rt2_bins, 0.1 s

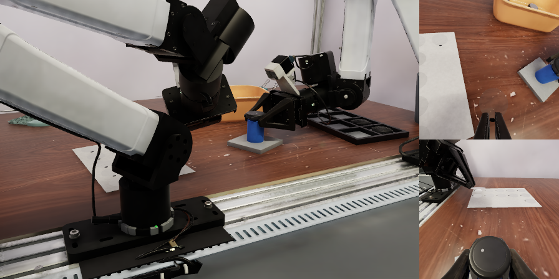R 220 3 56, -7 98 -16, 100 7 -1, 39. L 158 163 85, 73 -28 -62, -18 -96 22, 7. Camera -429 419 266, 86 -41 -32, -43 -90 0

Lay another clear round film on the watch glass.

0 128 128 128 128 128 128 162 130 122 131 133 126 115 250
